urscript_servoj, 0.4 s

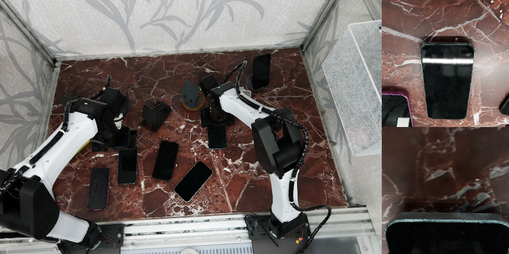R joints 24 125 90 -53 1 24, 383 -137 13, 4 0 -100, 0 -100 0, 71. L joints -19 97 75 -69 0 -20, 275 207 109, -5 1 -100, 1 -100 -2, 90. Camera 13 -34 864, 39 0 -92, -5 -100 -2
servoj([0.4260, 2.1768, 1.5790, -0.9263, 0.0147, 0.4160]) # right
rq_move(56) # right
servoj([-0.3365, 1.6901, 1.3029, -1.2057, 0.0010, -0.3463]) # left
rq_move(3) # left

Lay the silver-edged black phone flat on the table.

servoj([0.4263, 2.1795, 1.5841, -0.9783, 0.0050, 0.4163]) # right
rq_move(171) # right
rq_move(0) # left
